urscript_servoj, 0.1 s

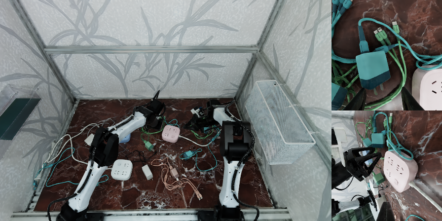R joints -2 125 93 -52 -57 7, 435 -181 101, 8 84 -54, -7 -54 -84, 0. L joints -34 145 126 -48 -7 -15, 489 -13 42, 39 -13 -91, -32 -95 0, 50. Camera -113 -64 902, 64 -1 -77, -1 -100 0
servoj([-0.0268, 2.1835, 1.6237, -0.9061, -0.9930, 0.1268]) # right
rq_move(255) # right
servoj([-0.6006, 2.5261, 2.2022, -0.8315, -0.1142, -0.2621]) # left
rq_move(118) # left

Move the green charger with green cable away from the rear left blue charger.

servoj([-0.0477, 2.0589, 1.5193, -1.0062, -1.0019, 0.0738]) # right
servoj([-0.6148, 2.5244, 2.2216, -0.8492, -0.1230, -0.2769]) # left
rq_move(117) # left
